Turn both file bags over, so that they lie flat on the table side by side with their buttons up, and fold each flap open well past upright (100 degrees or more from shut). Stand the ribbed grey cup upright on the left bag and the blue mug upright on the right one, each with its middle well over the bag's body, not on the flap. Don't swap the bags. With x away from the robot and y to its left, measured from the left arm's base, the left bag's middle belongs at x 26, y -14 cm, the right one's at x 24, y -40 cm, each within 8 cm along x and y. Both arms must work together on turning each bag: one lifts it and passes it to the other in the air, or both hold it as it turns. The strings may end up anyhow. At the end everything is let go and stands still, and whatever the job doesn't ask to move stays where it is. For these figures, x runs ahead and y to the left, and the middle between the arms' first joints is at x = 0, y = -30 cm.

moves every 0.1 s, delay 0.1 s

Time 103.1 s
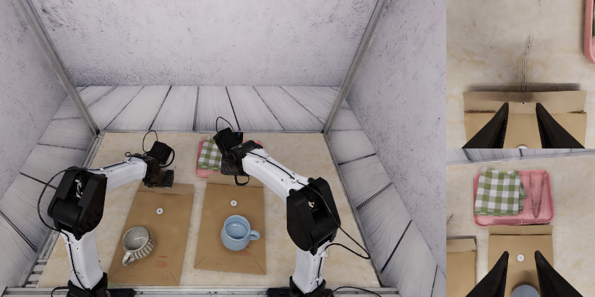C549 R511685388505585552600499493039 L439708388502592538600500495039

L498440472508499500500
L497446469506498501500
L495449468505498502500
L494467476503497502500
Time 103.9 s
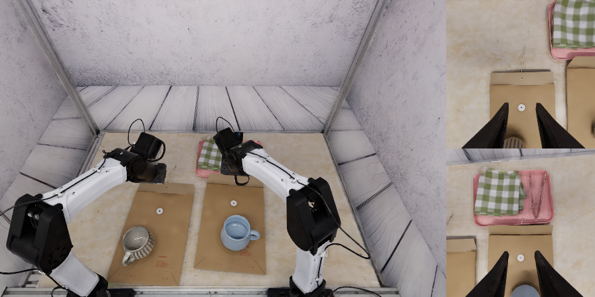C549 R511685388505585552600499493039 L439686378503589546600500494039

L499493498503498501500
L499493499503498500500
L500493499
L499495499
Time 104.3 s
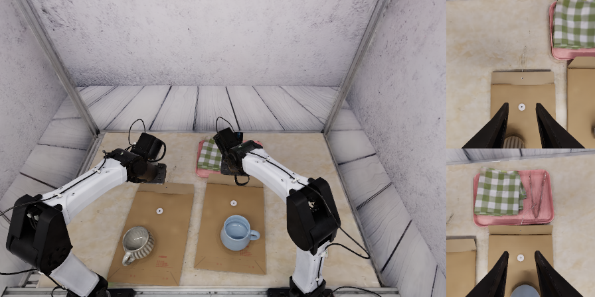C549 R511685388505585552600499493039 L439685378502588547600500495039

hold
L500502499
L500503499
L500503499
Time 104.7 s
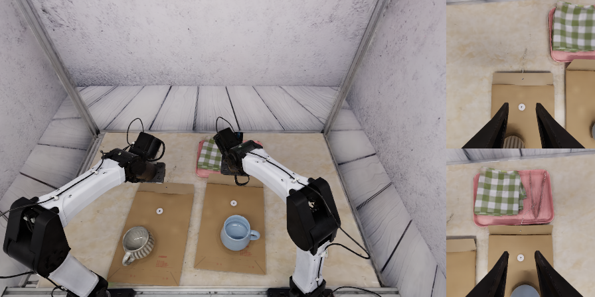C549 R511685388505586552600499493039 L439684378502588548600500496039

L500502500
hold
hold
hold
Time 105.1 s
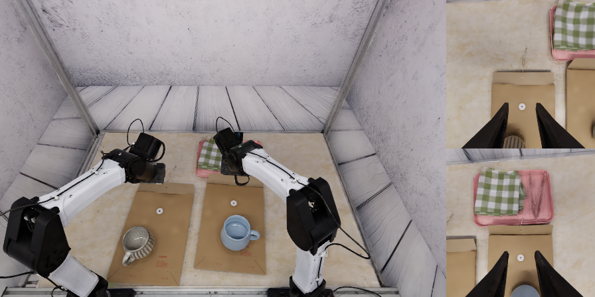C549 R511685388505586552600499493039 L439684377502588548600500496039

hold
hold
hold
hold
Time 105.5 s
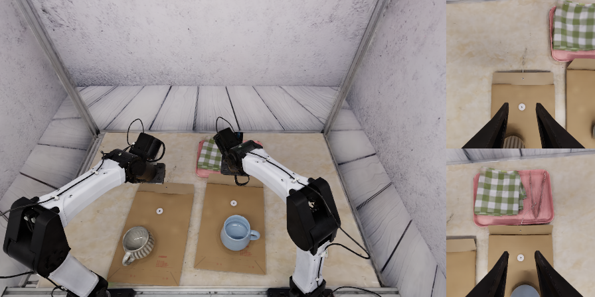C549 R511685388505586552600499493039 L439684378502588548600500496039

hold
hold
hold
hold
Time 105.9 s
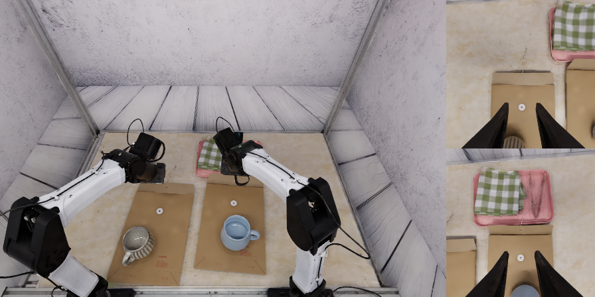C549 R511685388505586552600499493039 L439684378502588548600500496039

hold
hold
hold
hold
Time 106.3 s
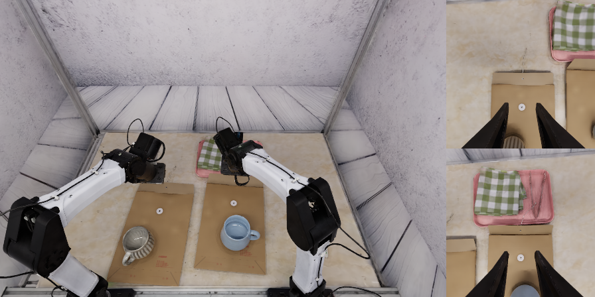C549 R511685388505586552600499493039 L439684378502588548600500496039

done
